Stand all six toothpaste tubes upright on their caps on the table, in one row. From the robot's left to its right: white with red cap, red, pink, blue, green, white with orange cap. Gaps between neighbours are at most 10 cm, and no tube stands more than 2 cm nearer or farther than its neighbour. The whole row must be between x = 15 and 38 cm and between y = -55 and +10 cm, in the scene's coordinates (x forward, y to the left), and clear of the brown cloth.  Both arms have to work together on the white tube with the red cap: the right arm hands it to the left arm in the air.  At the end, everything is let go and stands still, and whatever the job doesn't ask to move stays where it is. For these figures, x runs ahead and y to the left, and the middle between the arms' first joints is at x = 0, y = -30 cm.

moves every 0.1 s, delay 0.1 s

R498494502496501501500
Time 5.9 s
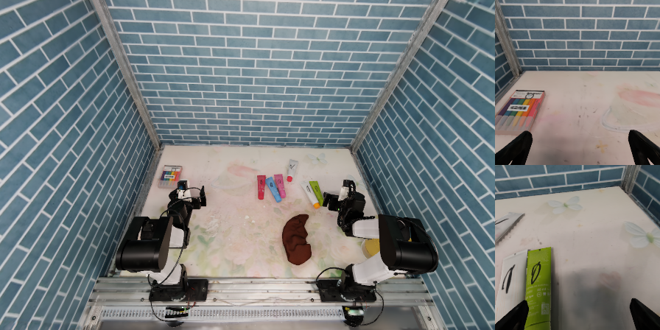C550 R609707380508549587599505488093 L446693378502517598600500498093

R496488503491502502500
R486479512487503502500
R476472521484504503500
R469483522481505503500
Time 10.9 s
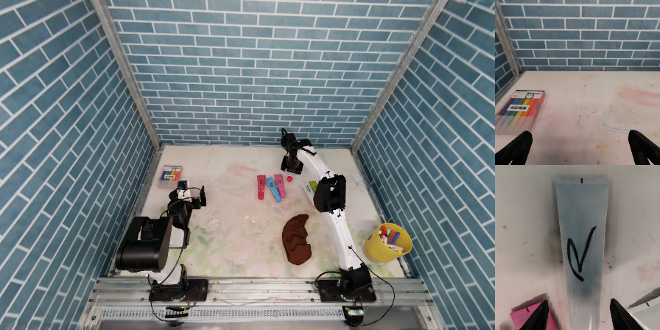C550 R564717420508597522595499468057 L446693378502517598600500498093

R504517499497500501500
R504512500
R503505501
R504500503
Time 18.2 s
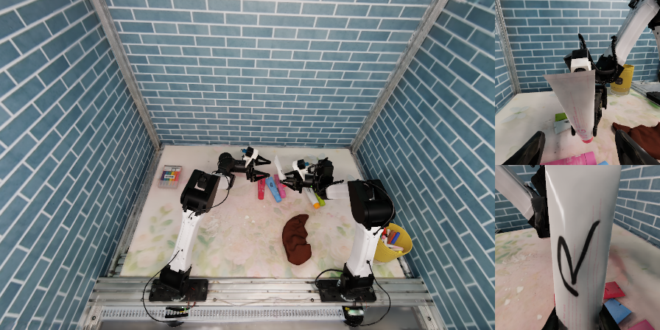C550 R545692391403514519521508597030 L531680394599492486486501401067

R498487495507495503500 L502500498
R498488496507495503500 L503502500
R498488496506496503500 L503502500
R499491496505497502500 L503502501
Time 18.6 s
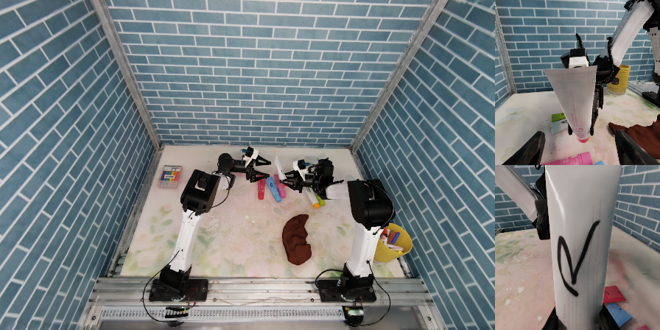C550 R544690390402512517518504598030 L531679393598492484484501401067

R499494498503498501500 L502503500
R500497498 L501502501
R500498499
hold
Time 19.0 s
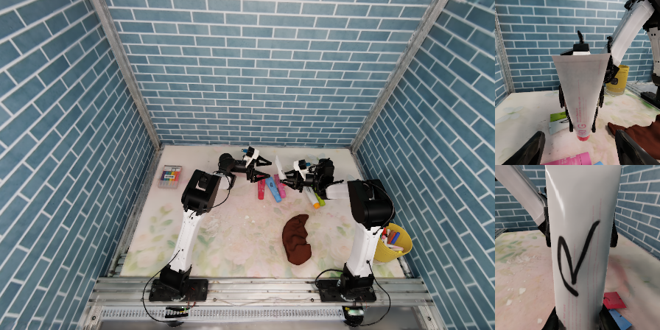C550 R544689390402510516516502599030 L531680393598493484484500401067

hold
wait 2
L507500499
L515498497
L525497495499500501500
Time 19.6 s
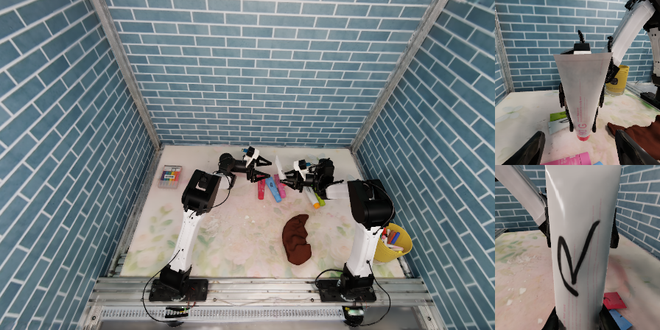C550 R544689390402510515516502599030 L532680393598493483483498401067

L531493494499500500500
L530489496
L525486499501497499500
L517487502502496499500
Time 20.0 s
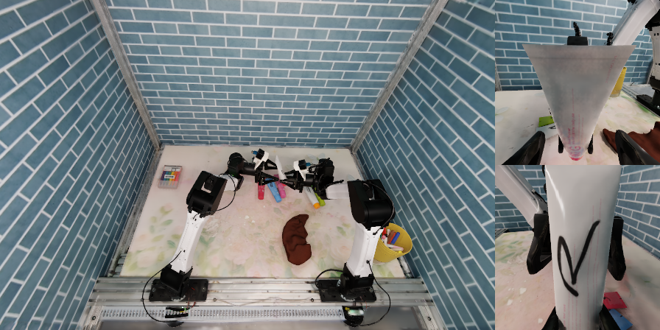C550 R544689390402510515516502599030 L543682389598494480479493402067

L512487503502496499500
L506485504503496498494
L503484504504497498494
L501484503505497498489
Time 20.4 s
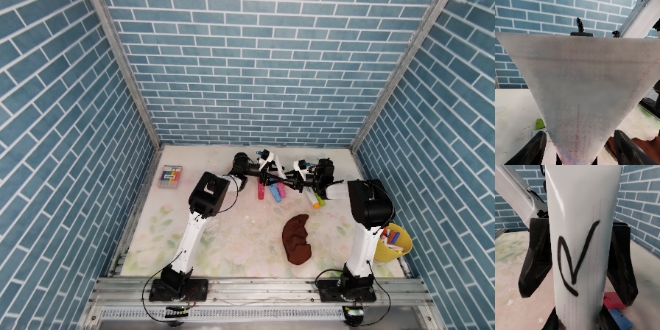C550 R544689390402510515516503599030 L545682389598495481481491402063

L500484502505498498489
L500484502505498498489
L500484501506498497489
L500484501505498497489
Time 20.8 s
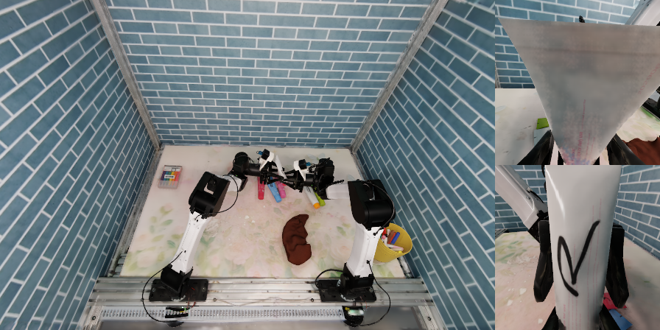C550 R544689390402510516516502599030 L546683390598495482482491402045

L500484500505499498489
L499485500504499498489
L499486500504499498489
R500503499 L499489500503499498494
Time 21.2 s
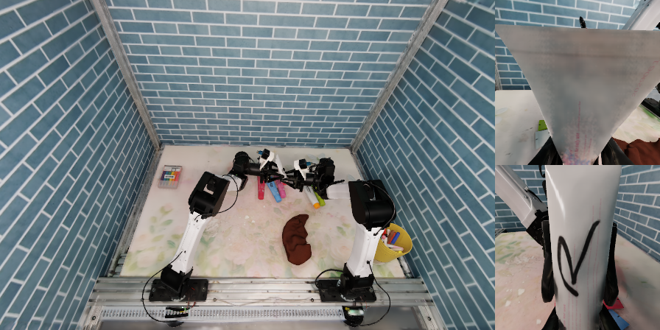C550 R544687390402510517517501599030 L546681390598495482482493402037

R500505499 L499491501503499498494
R499506499 L499492501502499498494
R499506499 L499492501502499499504
R500506499 L499492500
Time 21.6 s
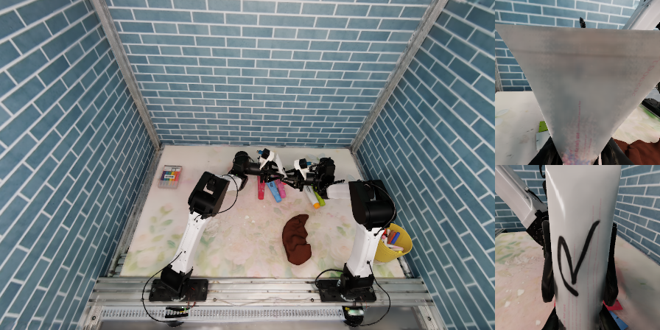C550 R544687390402510517517500599030 L546681390598495482482493402036

R500506499 L499493500
R500507499497500500500 L499495500
R500509498496500500500 L500496500
R500509498496500500528 L500497499
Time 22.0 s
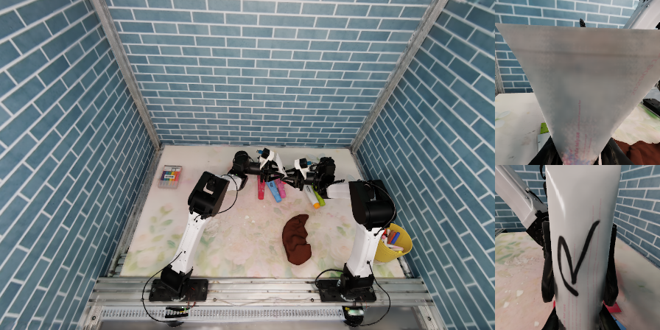C550 R544686390402509516516498599030 L546680390598494483483495402036

R500509498496500500528 L500497499
R500508499496500500518
L500514500497501502500
R500495501 L501525501494502503500
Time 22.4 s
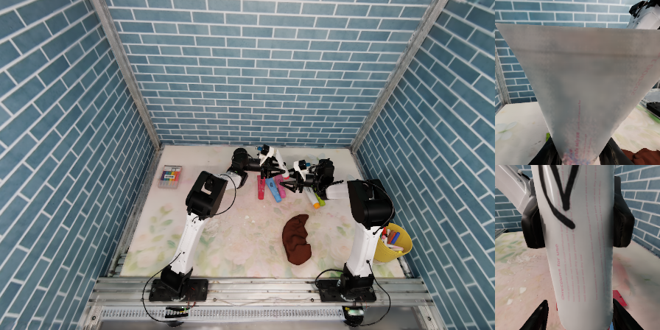C550 R544690390402511516516504599057 L546672390598492484484502401036

R500494501 L501525501494502503500
R500494501 L501525501494502503500
R500495501 L501522501495502503500
R504494500501502498500 L501514499497502502500
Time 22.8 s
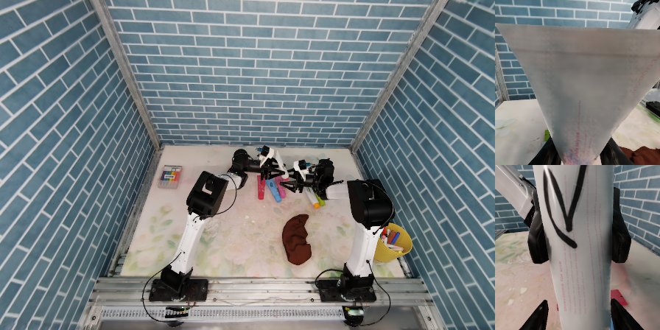C550 R544690390402511516516504599057 L546677390598493484484497401036

R508493499499505497500 L500504499
R512493498496508494500 L494500500500499501500
R515491498494512492500 L487500501500496502500
R516494500491515490500 L478501500500494503500
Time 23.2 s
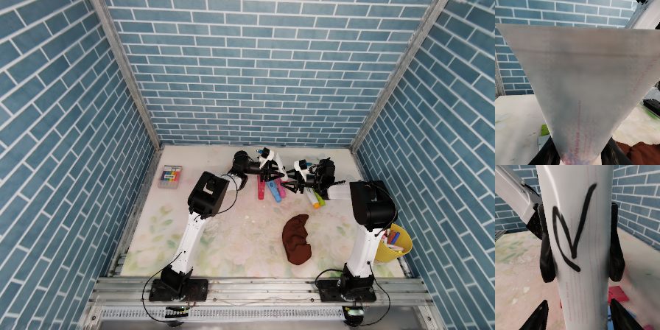C550 R546689389403513518519508598057 L546680390598494483483495402036

R515500499488518488500 L469496499501492503500
R511506500485519486500 L460484500505491502500
R508509501484520485500 L455478499508490502500
R506508502488516488500 L468479498509493501500
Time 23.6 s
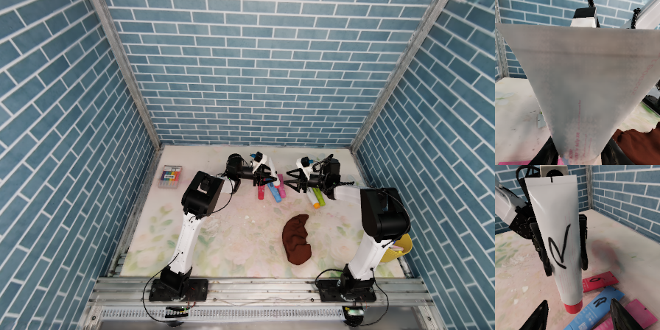C550 R550687389409527533538516591057 L534684389600499491491488401036

R501510501488515489500 L468485495508494501500
R497510500487515489500 L466490493507495502500
R497508500489513490500 L468493491505495502500
R495505501489514490500 L464490491506495502500
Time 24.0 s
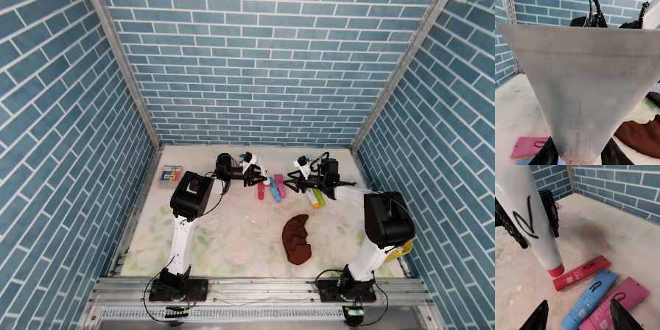C550 R549690389416539538549522585057 L525684388600502497497489401036

R495504504490516489500 L460488490507495502500
R494500505492514491500 L466489489506497502500
R492498507492515490500 L464490487506497502500
R492497509492517490500 L463493486506497502500
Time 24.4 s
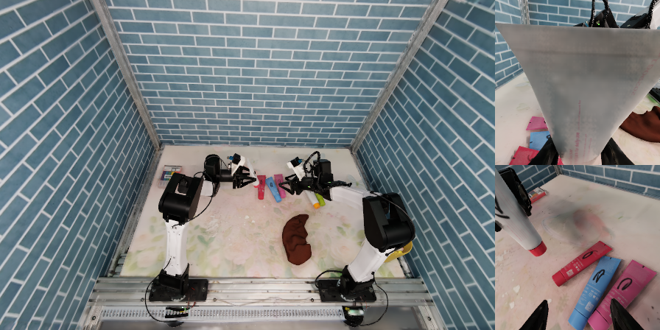C550 R546694388426553542561527574057 L512684388600505505506490401036

R493496508494515490500 L467494485505498502500
R491498508493516490500 L465494485506498502500
R491501508491517489500 L464495484506498503500
R492501508492515490500 L468495482505499502500
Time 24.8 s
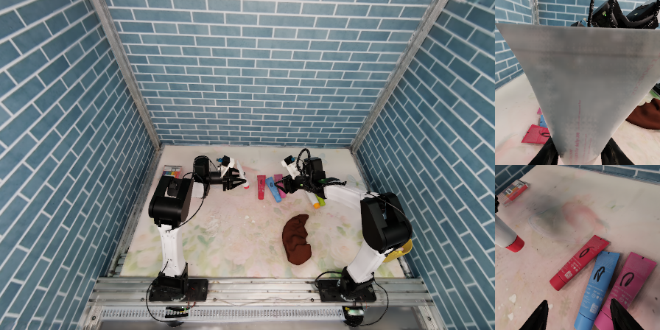C550 R542694389435562545571527565057 L502685386599507511511491401037

R490507508491516490500 L466496482504499502500
R491515507488517488500 L464499480504499502500
R493516506489515489500 L469499480503500502500
R491514505489516489500 L467499479503500502500
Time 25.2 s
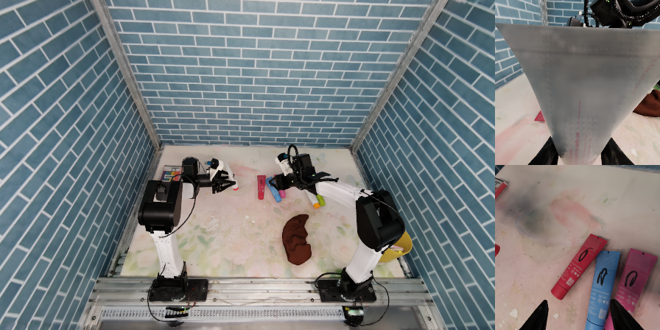C550 R537695391447571546581526553057 L490686384598510517518493402037

R492513505489517488500 L466500477503500502500
R493511505490515489500 L471497479503501501500
R492513503490515489495 L468495478503500500500
R494515502489516488495 L468495475503500500500
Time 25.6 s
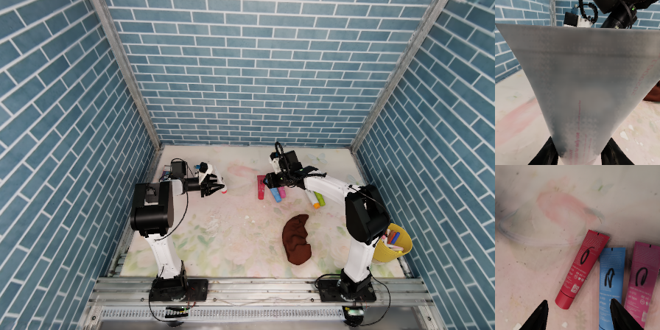C550 R531698393460580544589524539056 L477690381596516523524495403037

R495513502490515489500 L473495475502500498500
R494513501489515488500 L471501474500498498500
R496514499488516487500 L470505473498497497500
R498512500490514488500 L475502477498497497500
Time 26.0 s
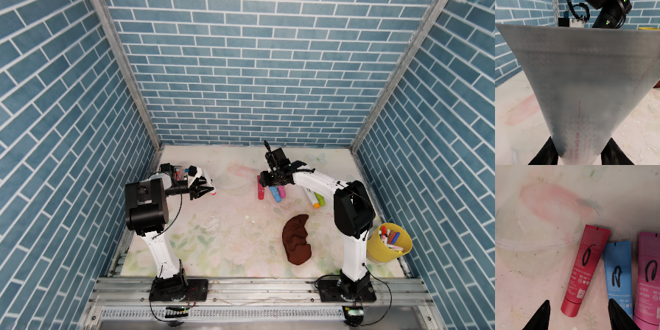C550 R527701395470587540594520526053 L467691378595519526526500404037

R500514497490514487500 L475502480498496498500
R503514494489513487500 L480501481499496499500
R503512496490513488500 L482501484498496499500
R505510495492510489500 L486500487498497499500
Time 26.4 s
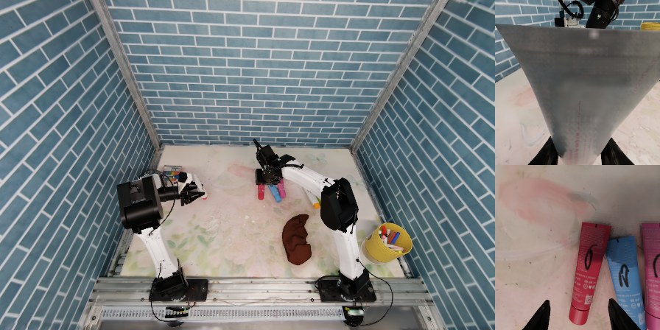C550 R524704396482592535598515513053 L458693374593520531531502405037

R507510493493509489500 L489502488497496499500
R507509494493508490500 L493503490496496498500
R505508495494507490500 L494503490496495498500
R505507495495506491500 L495501492497495498500
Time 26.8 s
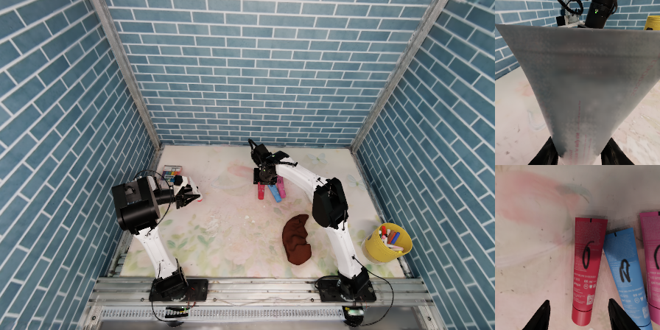C550 R523706396489595529599510503053 L453696373591523535535503406037

R506507494495505491500 L495498493498496499500
R506507494495505491500 L497496495499495499500
R506507495495506490500 L499496496499494500500
R506507494495505490500 L501495495499495499500
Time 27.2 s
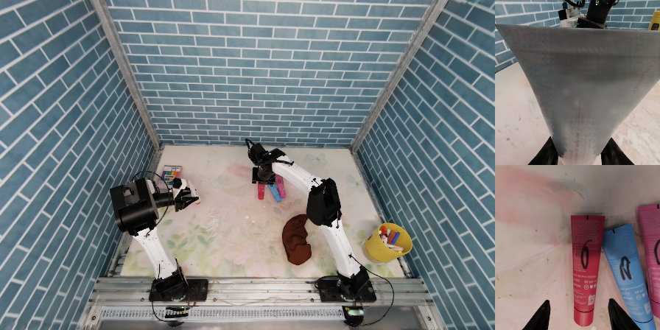C550 R523707397494597525600507496053 L451700371589525538539502408037

R507507493496503491500 L500493498500496499500
R508505492497502492500 L500492499500497498500
R508504493498501493500 L501491497499498497500
R506503496500500494500 L502490495499499497500
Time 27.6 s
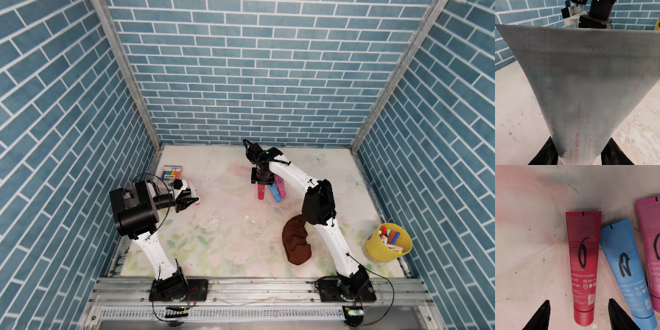C550 R523708396498598522600504493053 L451700372587526541541503409037

R504503497500499495500 L502489495499499496500
R503503498500499496500 L502490495499499496500
R502503498500499497500 L502493495499499496500
R502502500 L502495496499500496500
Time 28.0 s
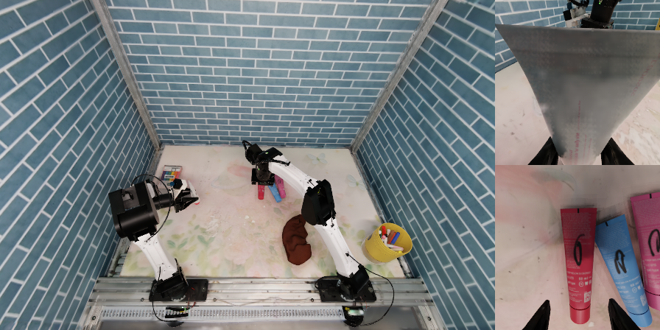C550 R524709395502598522600500493053 L451699371587527541542503409037

L502496498499500497500
L501496500
L501497501
L500498502
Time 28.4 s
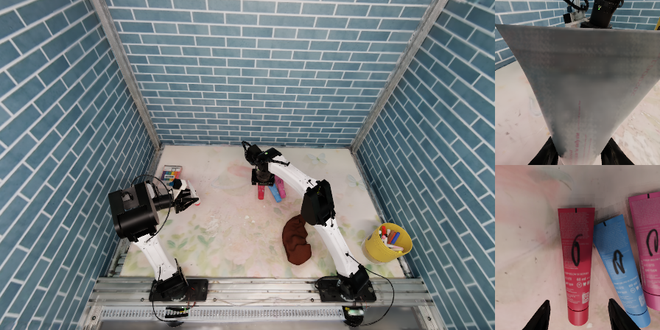C550 R524709395502598522600499493053 L451698370588525541542499409037

hold
hold
hold
R499507505 L499507501500500499500
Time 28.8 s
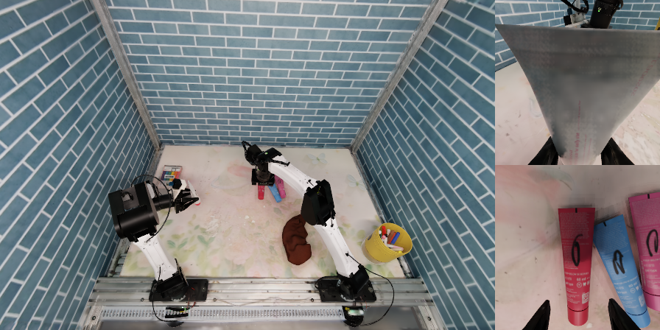C550 R524709395502598522600499494053 L451698370588524541543499409037

R499513509499500500500 L498514500499500498500
R499521514498501500500 L498521499498499497500
R500525518 L497527498497499497500
R502525509495501501500 L497527498498499498500
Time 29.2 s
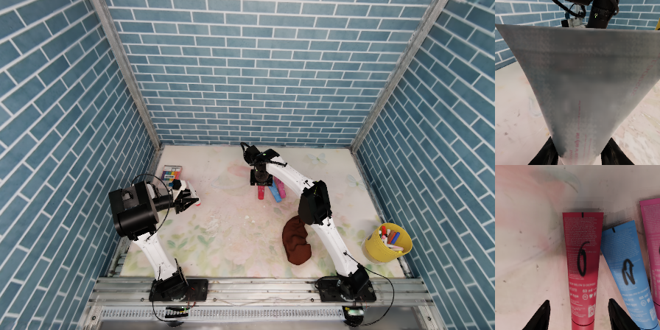C550 R522714398503598522600499495053 L451700370588523541543498410037

R504522502494501501500 L498526498
R504517498494501502500 L500523498
R501513497495500502500 L500521498
R500511497495500502500 L500517498
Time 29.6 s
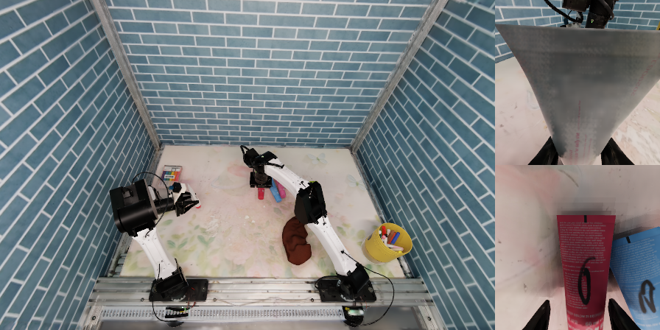C550 R523720399503598518600498494053 L451705370588522542543497410037

R501512497496500502500 L500515498
R502510498496501501500 L500512498
R502505500497501502500 L501512497
R502504500498501502500 L501510497498500499527
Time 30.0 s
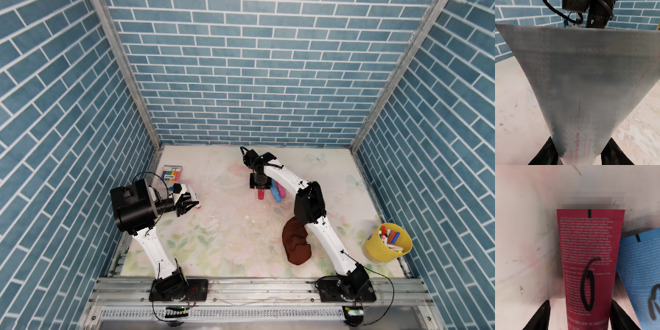C550 R523722398503599516600498495053 L451706371588522542543498410037

R502504500 L501509497498500499527
R502504500498501501494 L500506497498500499517
R502504500498501501494 L500506497
R502504499498501501489 L497504495497500502500
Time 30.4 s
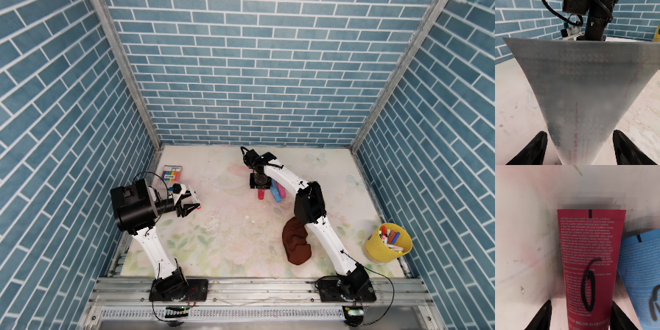C550 R523722398502599516600499495049 L451705371588521542544498410062

R502503499498501500489 L494503494496500503500
R502503499499501500489 L488500491495500505500
R501503499499500499489 L483497490495501507500
R501497500500500499489 L479495487493502511500
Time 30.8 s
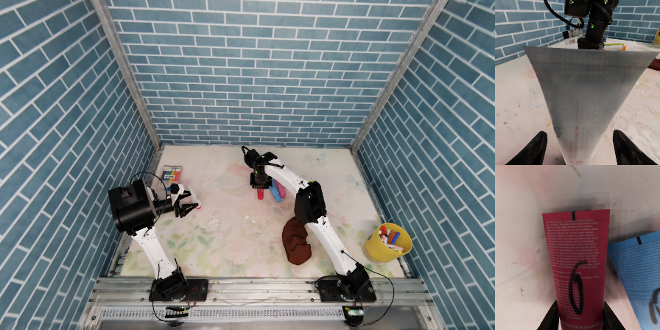C550 R523722398501599515600500494033 L447703370587521544545498411063

R502491501502500499489 L478494482490503514500
R500484490499500499494 L479490478489503515500
R499477480496500499494 L481484477489503515500
R496473466491500501494 L484479479490504514500
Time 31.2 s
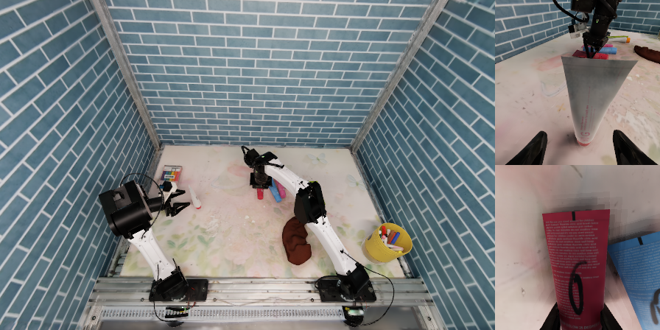C550 R523722398501599515600500494032 L439698368584531545547499412063

R495469454486501502504 L487478480489504513500
R493470458488500502500 L492487483490504510500
R490473460489500503500 L496490484490504508500
R489477464489500504500 L497490486490504507500
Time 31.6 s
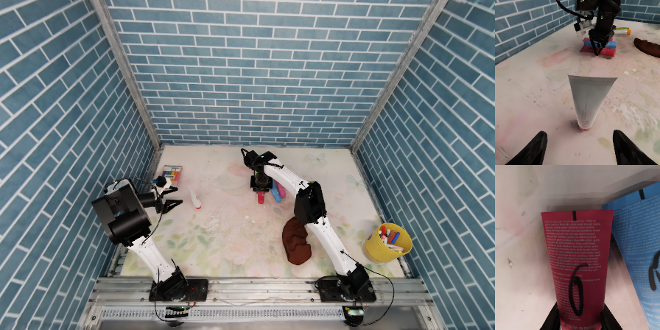C550 R523721390502600503600498493032 L435691366581539543547501412063

R492485470490500504500 L498494488492504507500
R495492474491500503500 L498496489494503506500
R497495478493500502500 L499501489494503505500
R497495481494500501500 L499503491494503504500
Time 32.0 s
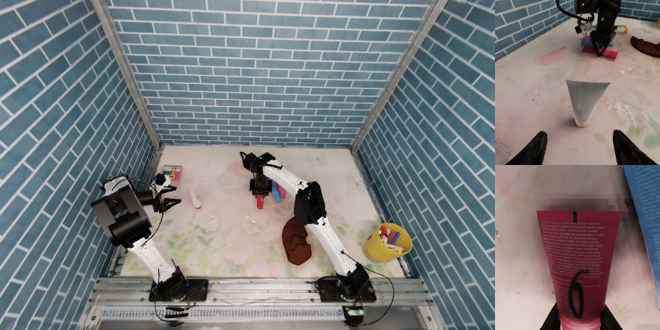C550 R523722384501600495600499493032 L435689365581542541546498411063

R497488485496499501500 L499503492495503504500
R497482488498499500500 L499503493496503504500
R498469491502499500500 L499504494496502504500
R497456494505499500500 L499503495498501503500
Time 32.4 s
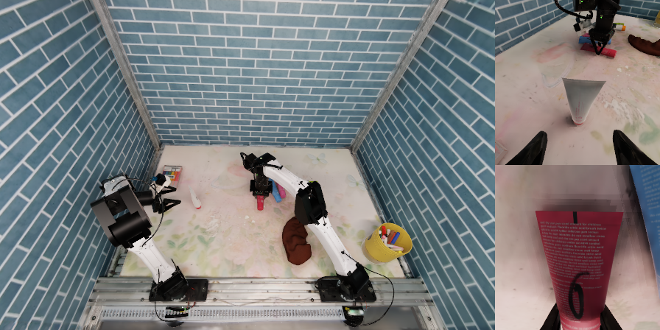C550 R523722383501600493600499493032 L435689364581545539545497411063

R494452497512498503500 L499501497
R491449500519496505500
R487450500525494507500
R477450507532492511500
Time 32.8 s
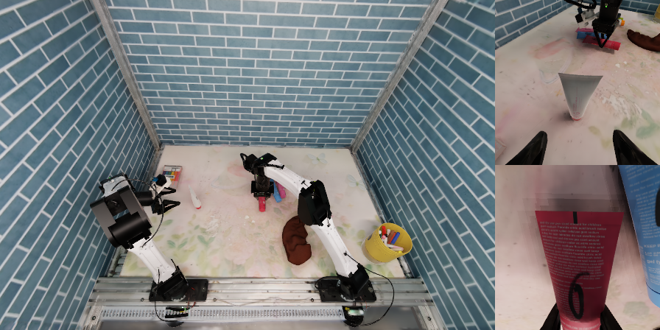C550 R524717379503600496600497495032 L434689363580547537544497410063

R468453511535491513500
R462455512536490514500
R456456514537490514500
R453455513538491514500
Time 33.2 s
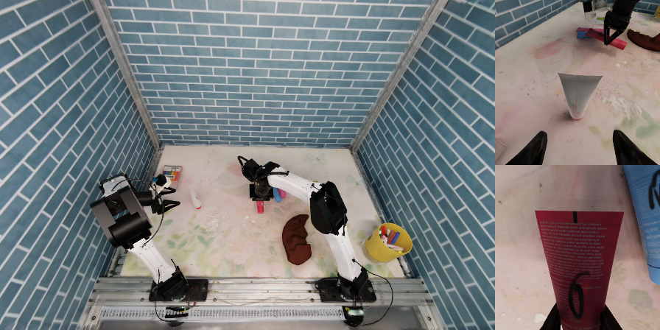C550 R518712375495598521600504506032 L434689363580548537544497410063

R450453512538491515500
R448451511538492516500
R446449511538492516500
R445448510538493517500
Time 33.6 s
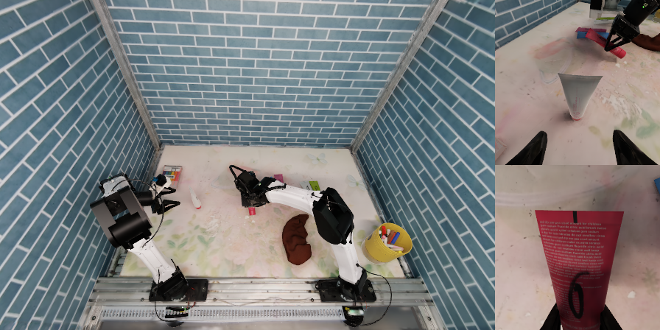C550 R507710373485589544598507519032 L434689362580548537544497410063

R444448509538493517500
R444446508538493518500
R444445508538493519500
R445446507538493520500
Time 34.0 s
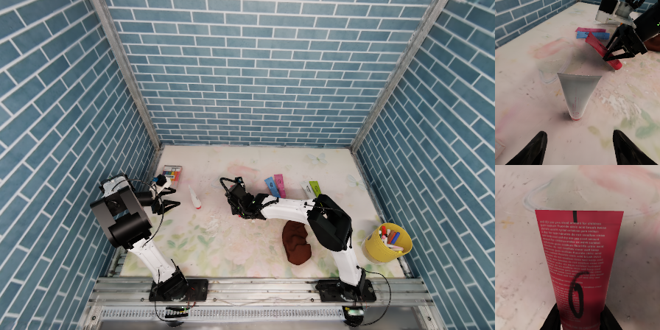C550 R495709370475575561595507531032 L434690362580547537544497410063

R447451507537494519500
R449459505536494518500
R453465504535494517500
R459465503533494517500
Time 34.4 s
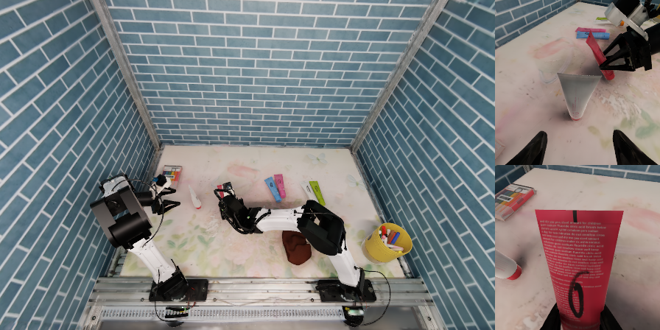C550 R480707369459550576589505544032 L434690362580547537544497410063

R468460503527496517500
R473462501525496516500
R477465500523496515500
R479467499522496515500
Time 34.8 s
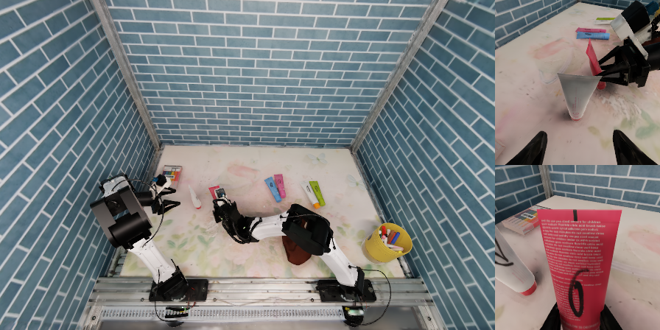C550 R472707371451531582586502551032 L434689362580547537544497410063

R483468497518496513500
R485470497517496512500
R485473496517496512500
R485475496517495512500
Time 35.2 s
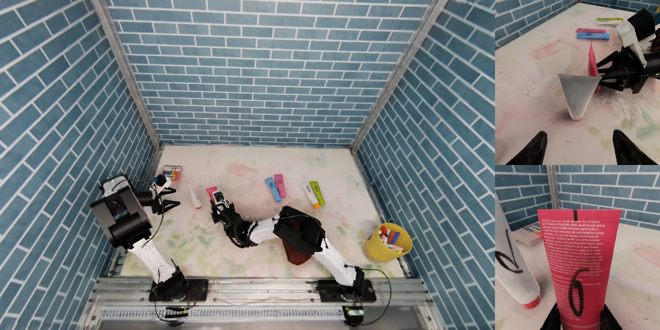C550 R470707371448517584585499553032 L434689362580547538544497410063

R486475495514495511500
R488477495513495510500
R488479496513494509500
R489479496511495509500
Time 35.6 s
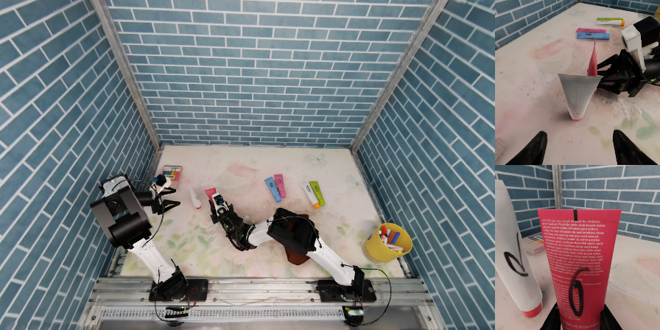C550 R468706371445507583584497555032 L434689363580547538544497410063

R491479496508496507500
R493479496506497506500
R494480497504497506500
R494480497504498506500
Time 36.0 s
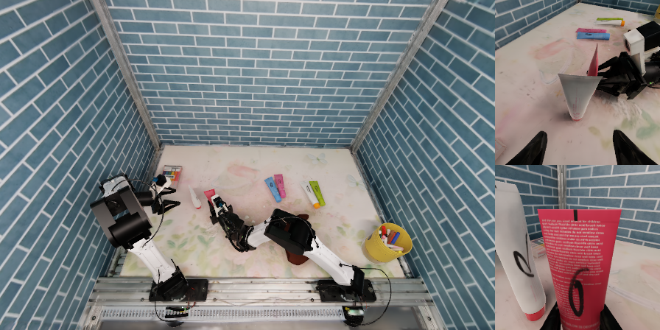C550 R467706371443502582582495557032 L434689363580547538544497410063

R494480497504498507500
R495480498503498506500
R496481499503499506500
R498482499503499506500
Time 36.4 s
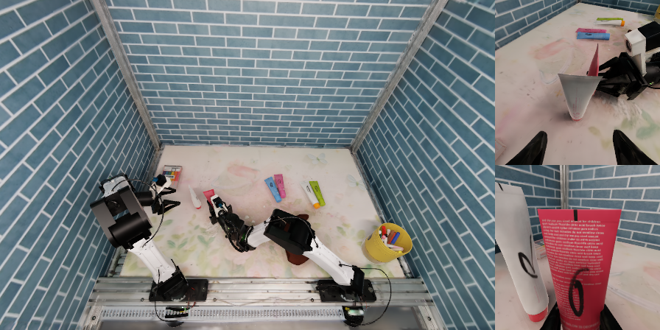C550 R466706371442500581581496558032 L434689363580547538544497410063

R498484500502500505500
R499489499501500503500
R500493500
R500495500
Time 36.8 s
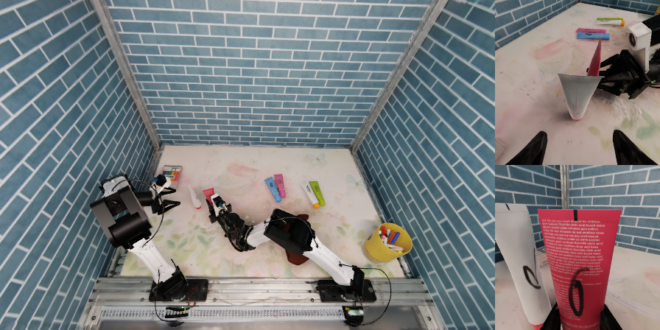C550 R466703371442497581581498558032 L434689363580547538544497410063

R500495499
R500496500
R500496499
R500496500
R500496500
R500496499
R500496500
R500497500
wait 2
